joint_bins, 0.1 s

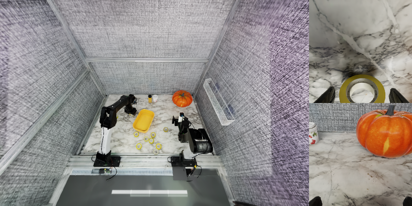R joints -1 89 12 63 -2 -2, 362 -307 98, 97 1 -24, 1 -100 3, 93. L joints -16 134 113 -68 1 4, 437 175 33, 1 0 -100, -35 -94 0, 67. Camera -123 -70 878, 65 0 -76, 0 -100 0

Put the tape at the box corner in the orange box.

128 128 128 128 128 128 253 128 128 128 128 128 128 186
